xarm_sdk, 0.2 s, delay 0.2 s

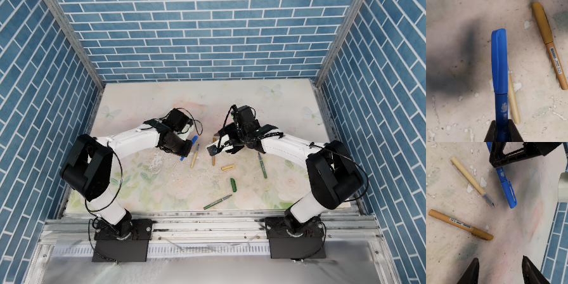R 311 -48 129, 38 60 -70, 65 36 67, 41. L 295 90 71, 23 -25 -94, -42 -89 14, 10. Camera -182 -33 898, 53 1 -85, -1 -100 -2
right.set_servo_cartesian([311.1, -48.1, 129.0, 136.5, -14.6, 132.5])
right.set_gripper_position(382)
left.set_servo_cartesian([295.2, 90.3, 70.9, 171.6, -18.2, -22.7])
left.set_gripper_position(94)

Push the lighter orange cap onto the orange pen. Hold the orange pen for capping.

right.set_servo_cartesian([255.2, -85.3, 68.9, 172.8, -16.4, 110.4])
right.set_gripper_position(390)
left.set_servo_cartesian([299.9, 118.5, 44.2, 180.4, -23.5, -2.4])
left.set_gripper_position(0)
